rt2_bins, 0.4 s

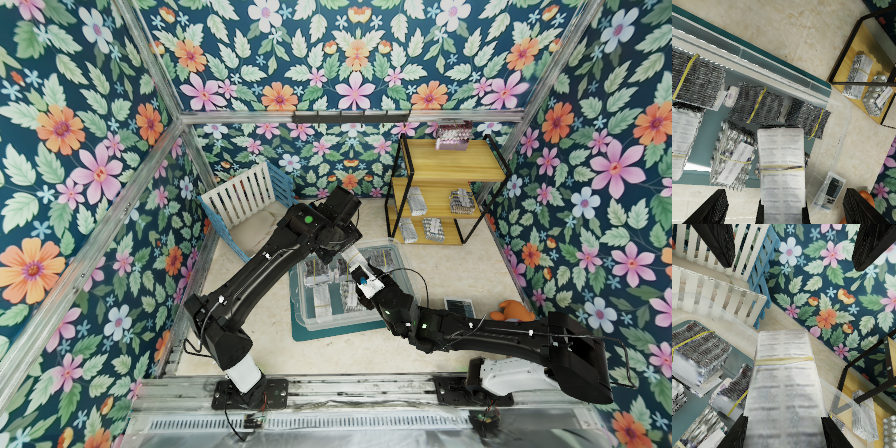R 262 -10 208, 90 37 -24, 45 -76 47, 42. L 304 53 282, 44 -25 -86, 43 -78 45, 73. Camera -120 73 885, 63 -1 -77, -1 -100 0

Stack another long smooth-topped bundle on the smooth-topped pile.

0 128 129 128 129 128 127 176 128 128 127 128 128 128 52
